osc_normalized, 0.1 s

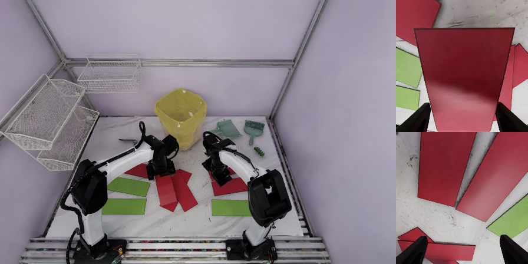R 282 -171 88, 2 1 -100, -81 -59 -2, 88. L 284 76 86, -2 1 -100, 29 -96 -2, 73. Camera -109 -81 905, 63 -1 -78, 0 -100 1

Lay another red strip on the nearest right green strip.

[0.001, 0.071, 0.004, 0.002, -0.006, 0.079, -0.91, -0.002, 0.078, 0.004, 0.006, -0.004, 0.106, -0.45]
